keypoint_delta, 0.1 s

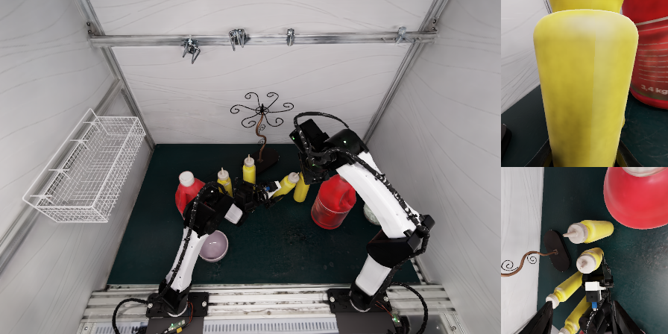R 185 558 461, 5 85 52, 20 50 -84, 56. L 128 797 543, 90 5 43, 39 30 -87, 48. Camera 880, 0 76 64, 100 0 0

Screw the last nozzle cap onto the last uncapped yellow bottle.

R498498493491502495491498504 L508482496478471567450482541
